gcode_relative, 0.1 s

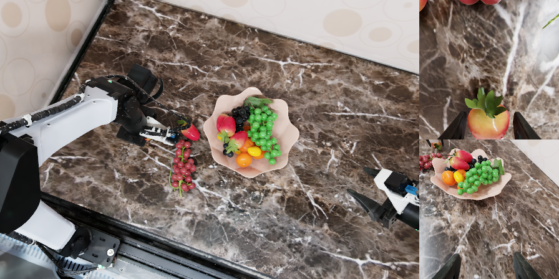R 340 -280 151, 39 75 -53, 92 -37 14, 58. L 315 261 25, 1 -3 -100, -100 2 -1, 49. Camera 156 14 748, 27 9 -96, 33 -94 0

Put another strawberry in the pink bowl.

T1 G91 G1 X0.0 Y0.0 Z0.0 A0.0 B0.0 C0.0 S57.3
T2 G91 G1 X0.0 Y0.0 Z0.0 A-0.1 B0.1 C0.0 S42.5
